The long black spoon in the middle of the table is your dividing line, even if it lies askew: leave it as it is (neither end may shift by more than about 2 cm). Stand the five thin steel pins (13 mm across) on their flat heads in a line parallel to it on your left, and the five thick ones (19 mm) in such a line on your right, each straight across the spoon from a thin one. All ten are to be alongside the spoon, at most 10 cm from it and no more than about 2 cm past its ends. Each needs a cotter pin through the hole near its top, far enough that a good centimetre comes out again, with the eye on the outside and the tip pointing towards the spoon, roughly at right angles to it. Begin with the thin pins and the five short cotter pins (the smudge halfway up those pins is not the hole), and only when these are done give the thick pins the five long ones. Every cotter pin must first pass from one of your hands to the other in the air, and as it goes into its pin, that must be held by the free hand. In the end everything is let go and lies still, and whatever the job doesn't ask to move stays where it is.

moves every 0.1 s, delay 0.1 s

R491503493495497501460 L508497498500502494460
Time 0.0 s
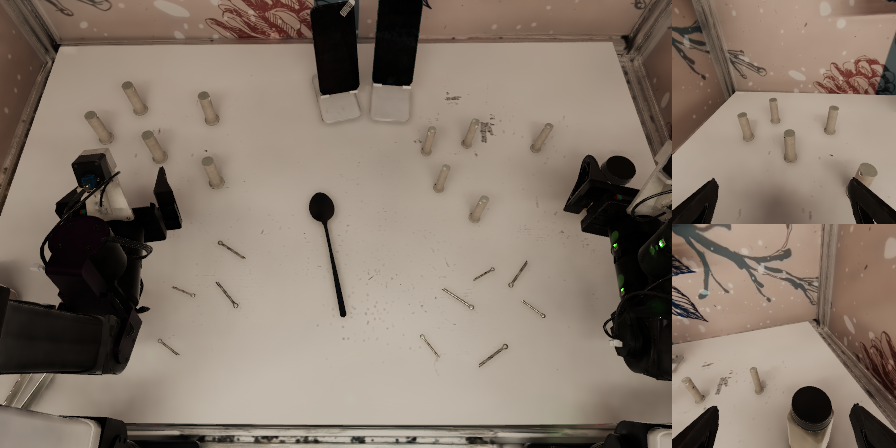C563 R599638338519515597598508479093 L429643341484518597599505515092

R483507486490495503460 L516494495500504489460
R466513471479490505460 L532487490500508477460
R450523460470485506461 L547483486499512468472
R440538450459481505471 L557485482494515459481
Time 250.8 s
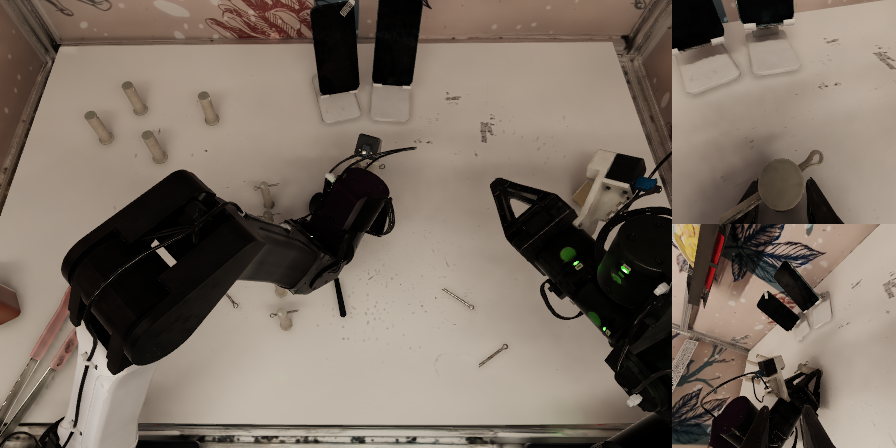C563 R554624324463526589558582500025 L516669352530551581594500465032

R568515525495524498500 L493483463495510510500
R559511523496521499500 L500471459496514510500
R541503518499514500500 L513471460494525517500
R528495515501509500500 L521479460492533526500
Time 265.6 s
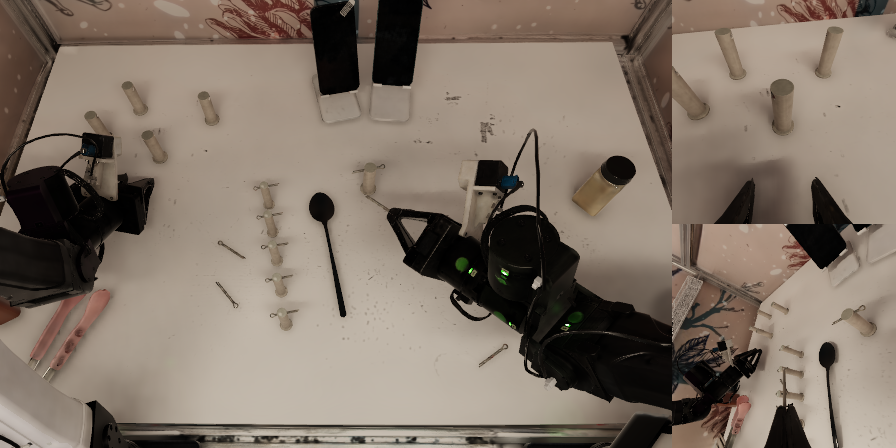C563 R520634319436530571557580517003 L423665352518550585598500480040

hold
R501494492500497500498 L500505509499499500500
R502487483500495500498 L500508519498497500500
R502483478500494500498 L503510528
R500486477499493499498 L508510531498500500500
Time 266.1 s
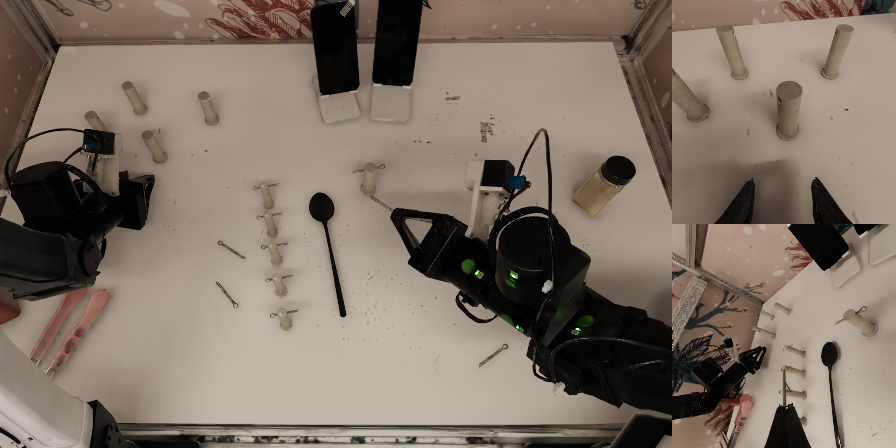C563 R521630317435528571556581519003 L423667356516551585598500481040

R498499483497494497498 L508509527
R497508490496495496498 L506508523499501500500
R497510495497496496498 L505507515
R496507496498497497498 L506507510
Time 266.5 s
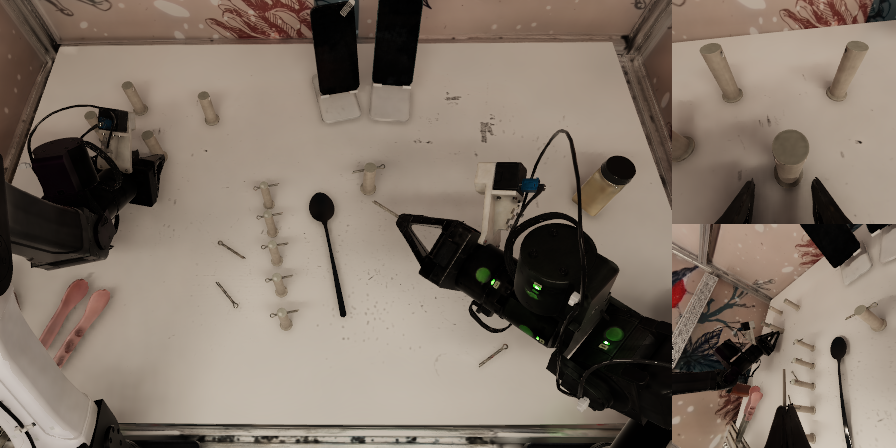C563 R521627313433528568555581520003 L425668366517550585598501480040

R496504497499498498498 L505505507
R497503498 L504504506
R497502498 L503506502
R497501499 L503507499
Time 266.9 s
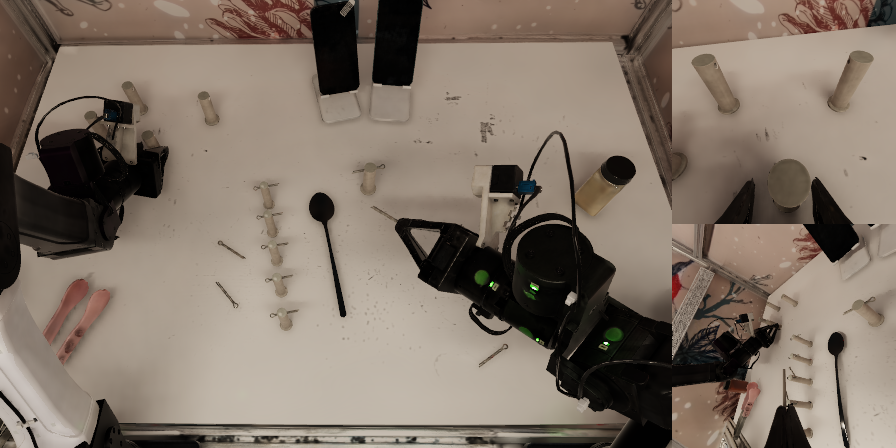C563 R521628312432530567556581520003 L426668370517549586598501480040

R497500500 L503508497497501499500
R498498500 L503507497
R499497501 L503506497
R499496501 L503505497
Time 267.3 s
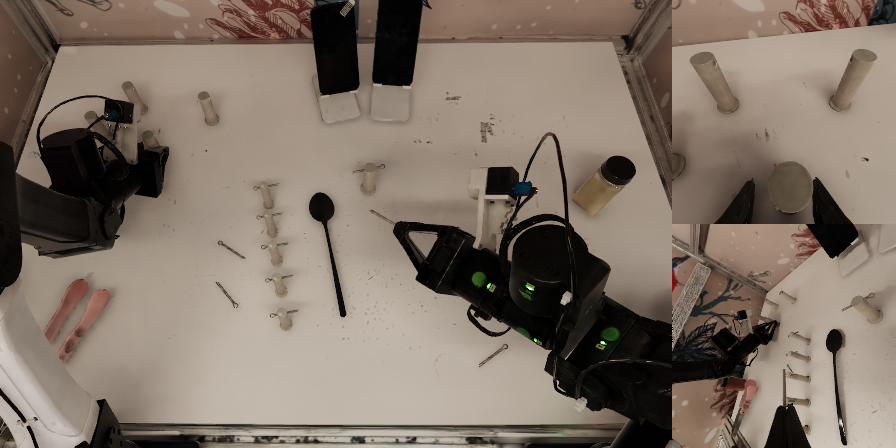C563 R521629312432531566556580520003 L426669370517549585598501480040

R499496501 L503504498
R499496501 L503504498
R499496501 L502503499
R500496501 L502501499
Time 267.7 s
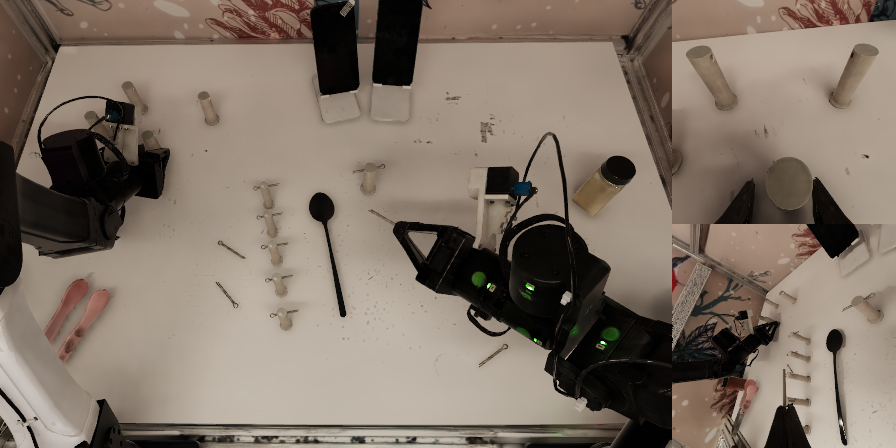C563 R520629312432531566556580520003 L426670370517551585598500480040

R500498501
hold
hold
hold
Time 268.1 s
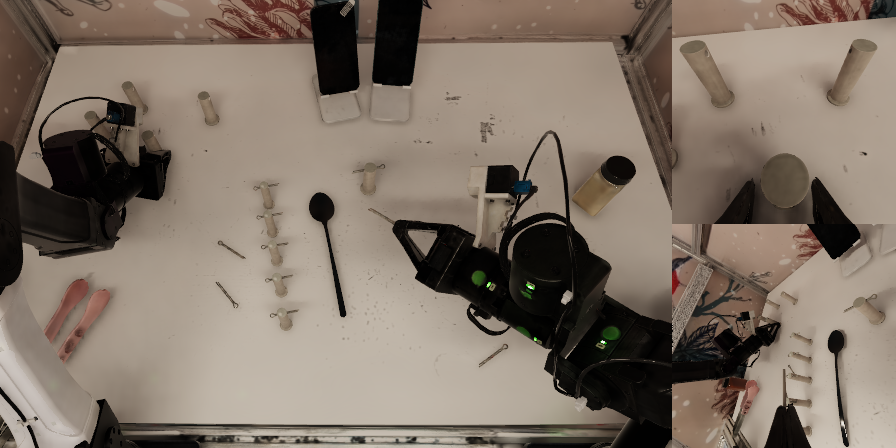C563 R520629312432531566556580520003 L427670369518551584598500480040

L500499501500500500460
L500499501500500501460
L500499501501500501482
L500499500501500501482
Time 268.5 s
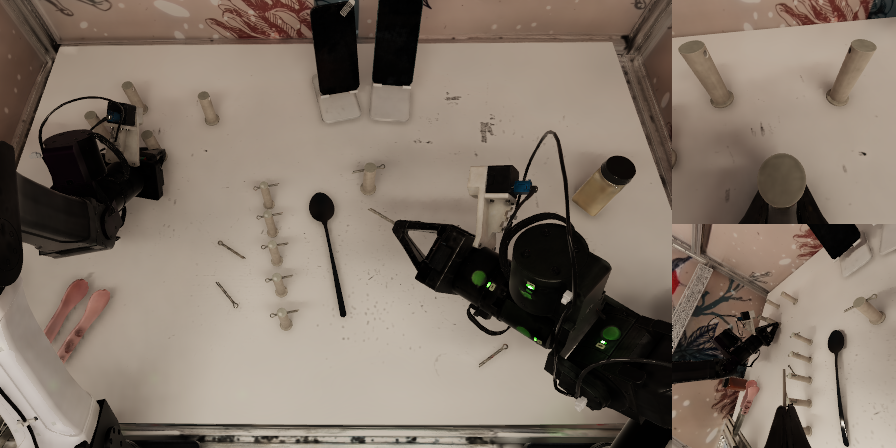C563 R520629312432531566556580520003 L427670369518551584598500479019

L500499500501499500482
hold
hold
L498487500
L497476500
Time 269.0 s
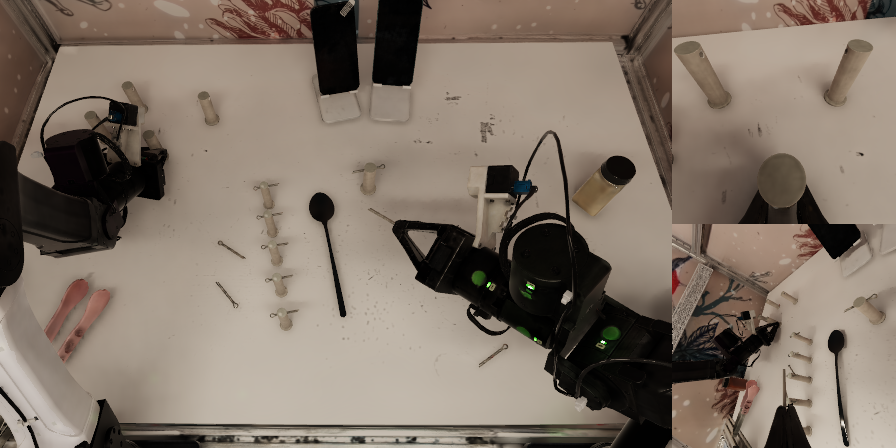C563 R520629312432531566556580520003 L427670369518551584598500479019

L503452497500501501490
L509428495501504501490
L533424485503514501490
L555434475503524501490
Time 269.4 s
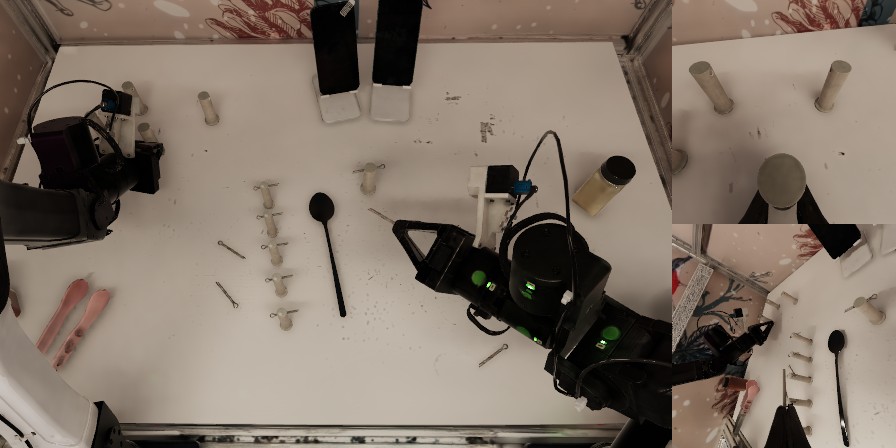C563 R520628312432531566556580520003 L429659367519553583597499478019

L573457461499533501490
L581474452496538501490
L582483447495540501490
L582485445496541501490
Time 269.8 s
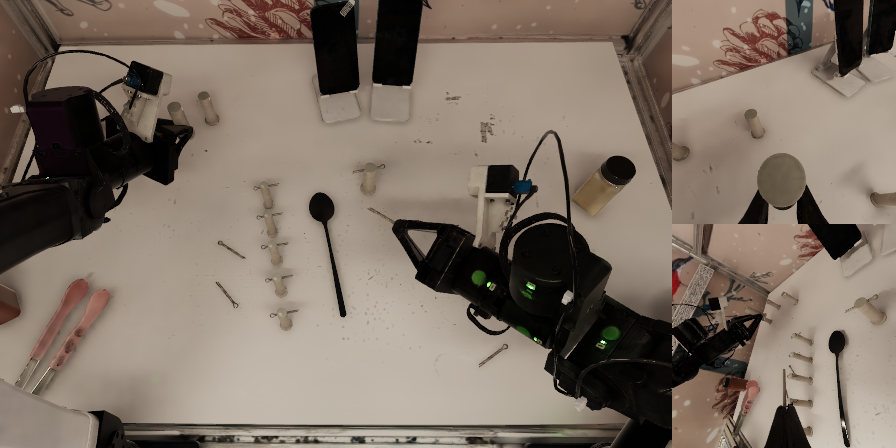C563 R520628312432530566556580521003 L450643359542551575586502450019

R499500499 L582491445498543500490
R499500498 L582494446499544499490
R499500498 L580495448501543498490
R498500498 L578494451503543497490
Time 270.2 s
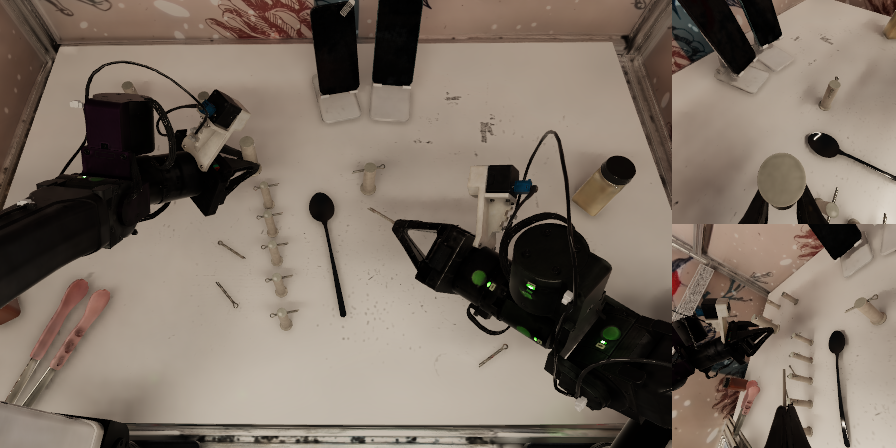C563 R520628312432530566556580521003 L476643343568555548558500419019

R498500497 L568495458503536496490
R498500498 L556498463501530497490
R499500498 L542496468501520497490
L534492473501513497490
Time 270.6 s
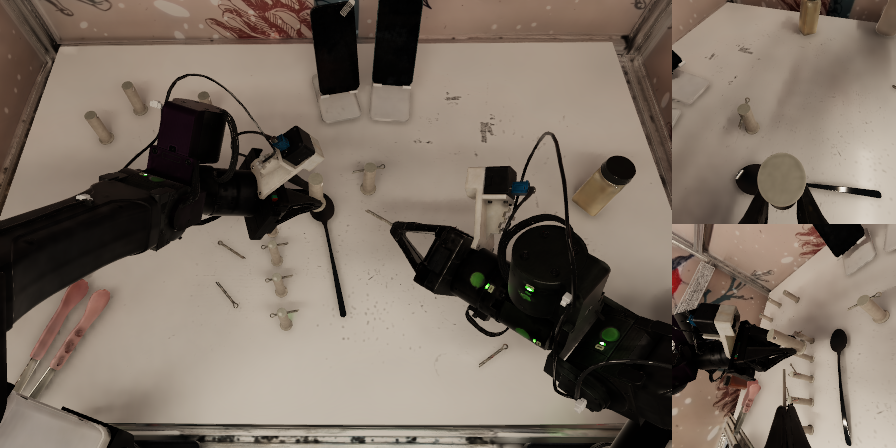C563 R520628312431530566555580521003 L498645330581554522526500403019

L526490477501507496490
R500500499 L521491481501503496490
L511491489501501497490
L504489496502499497490
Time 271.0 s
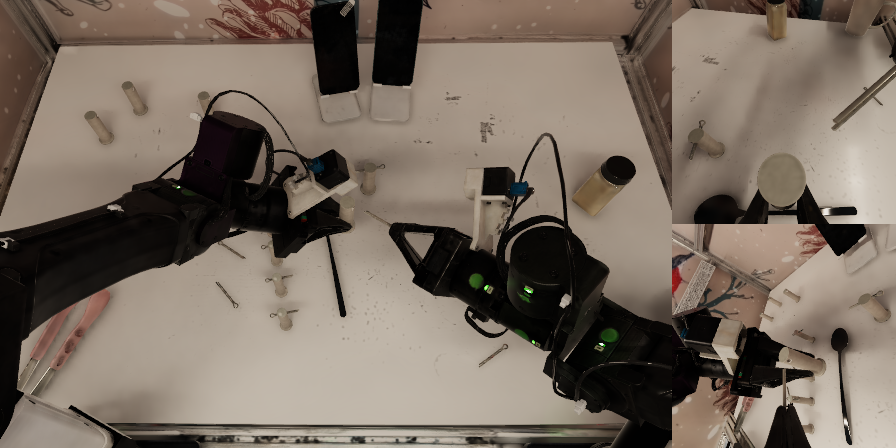C563 R519628311431530565556580522003 L507646321583554512516498401019

L500486502503499497490
L500486502503499497490
L499487501503499497490
L499487500503499497490
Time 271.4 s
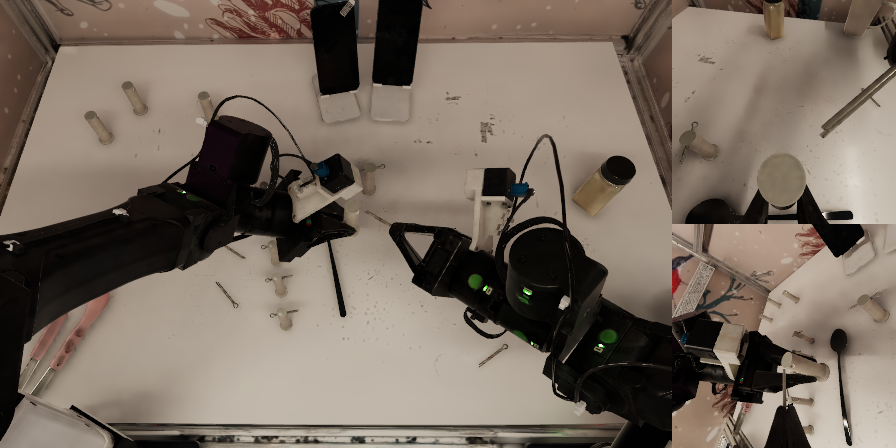C563 R519628311432530566556580521003 L508646321584553513517498401019

L499488500503500498490
L500493500
hold
hold
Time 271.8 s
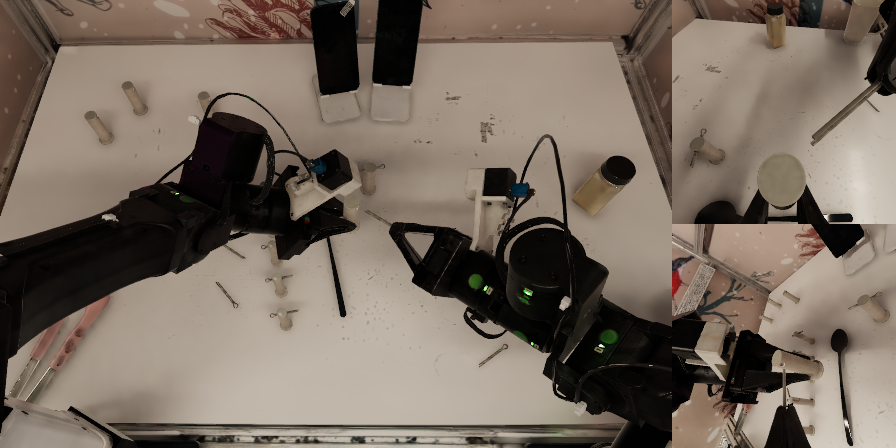C563 R519628311432530566556581521003 L508642321585551515517501401019

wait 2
R497503500
R495504501 L500501500
R495504501
R496502503
R496499504
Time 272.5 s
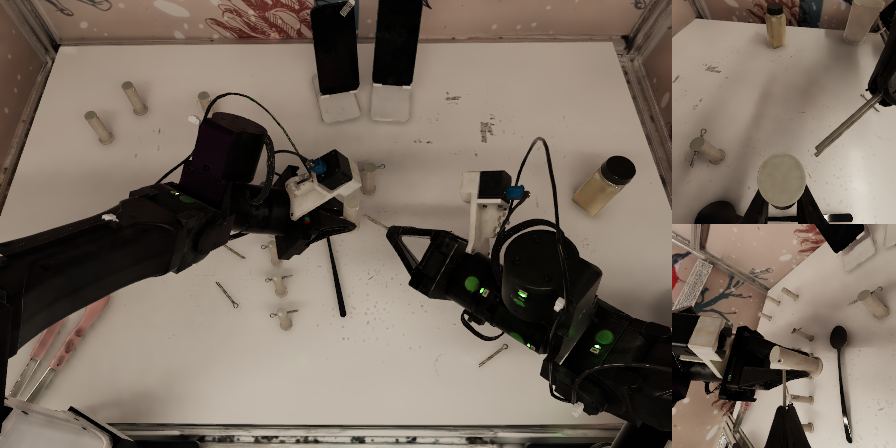C563 R518629311431532566556580520003 L508642321585551515517501401019

R497497505
R496496505
R497495505
R497495505
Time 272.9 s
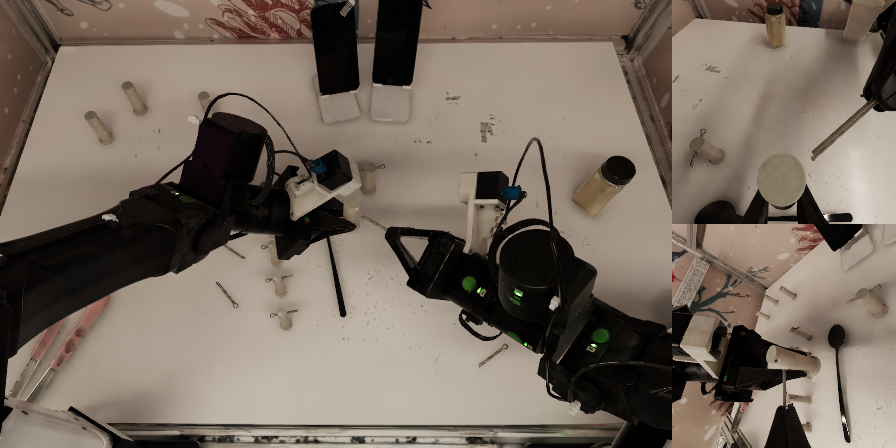C563 R518630311432532565557580520003 L508642321584551515517501401019

R497495504
R497495504
R497495504
R498496504
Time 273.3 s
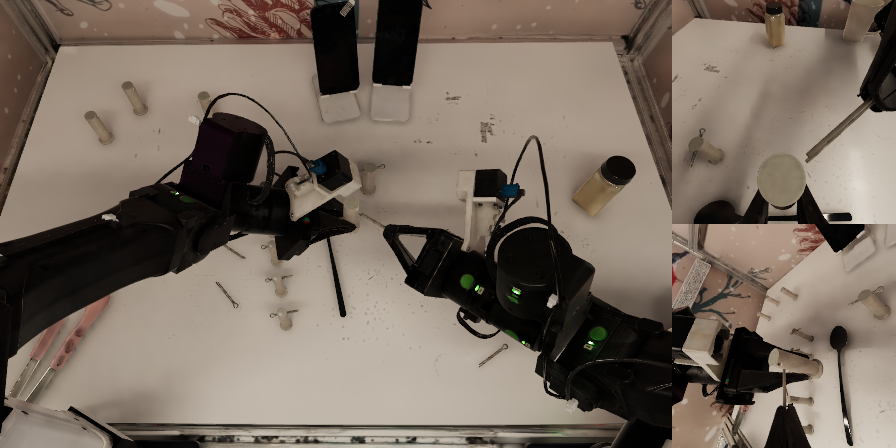C563 R517630312431532566556580520003 L508642321584551515517501401019

R499498503
R499499502
hold
R500499501
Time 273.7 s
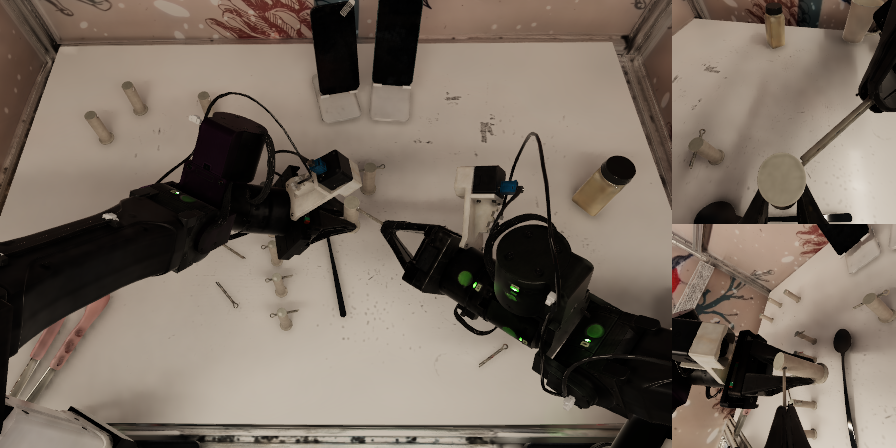C563 R517629312431530566556580521003 L508642321585551514516501401019

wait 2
R500499501
R499499501
R499500502
R498501502
R499500502
hold
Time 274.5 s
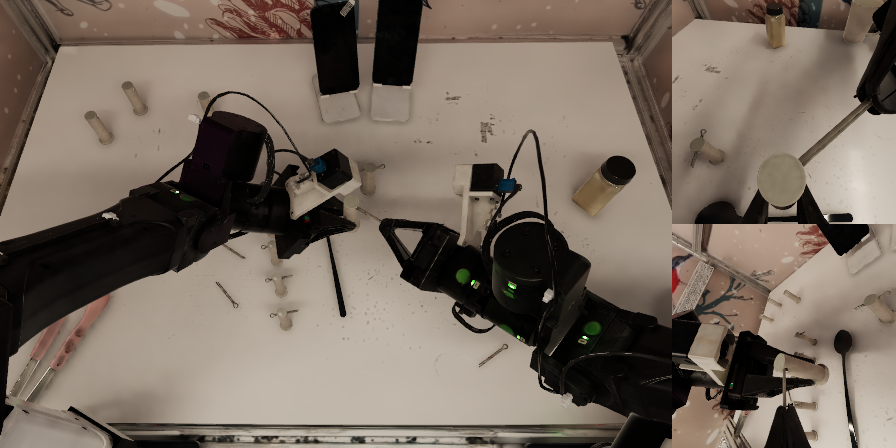C563 R516629313431531566556580521003 L508642322585551515517501401019

hold
hold
R500502500502500503498
R500504500505500506498
R499506500508500509498
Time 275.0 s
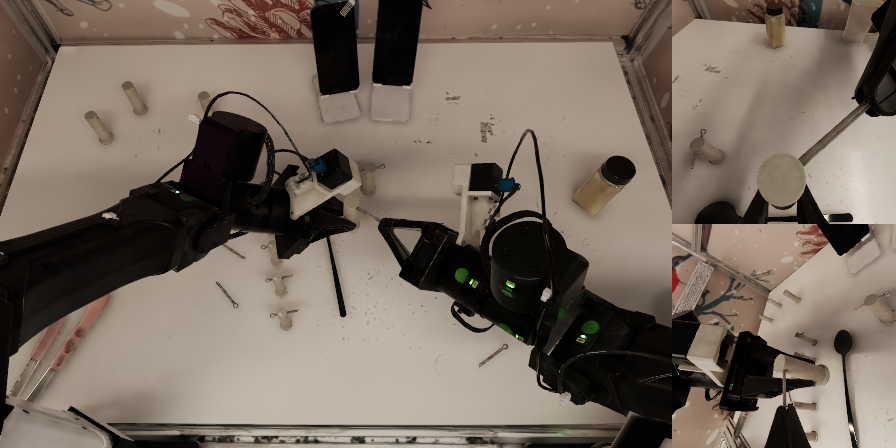C563 R516629313431529566555581521003 L508642322585551515517501401019

R500507500511500511498
R500506500512500512498
R501505500512500513498 L501499499
R500503500511500512498 L502497498
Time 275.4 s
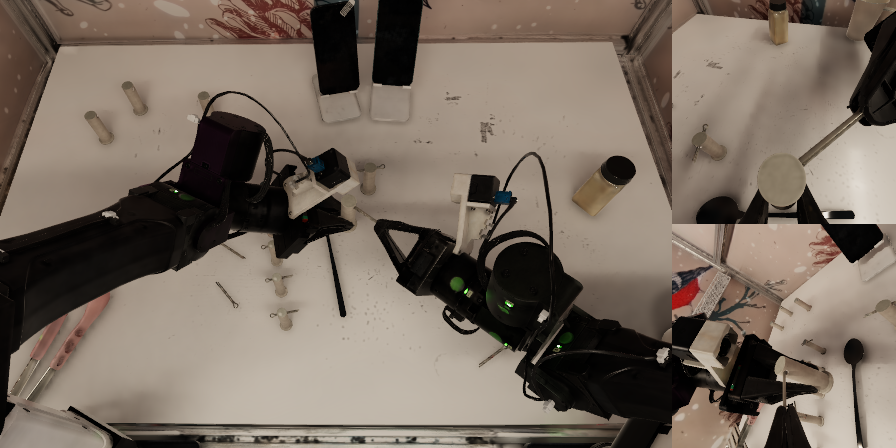C563 R515631314429516569547583529003 L507643322584552515518500402019

R500502500510500511498 L503497498
R498500501508499508498 L502497498
R498499502505500505498 L502497499
R497498502503499503498 L501498500
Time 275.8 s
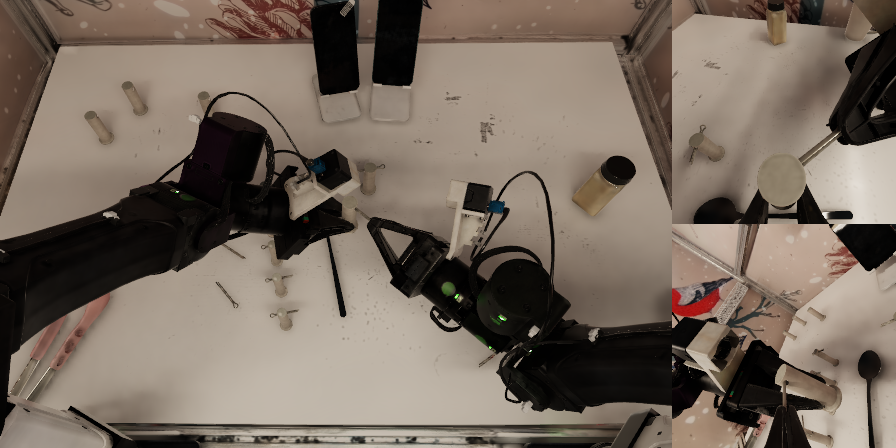C563 R513633316428503570539585536003 L507643322584552514517500401019

R498498500502499502498 L500498501
R496499502
R495501502
R494501503
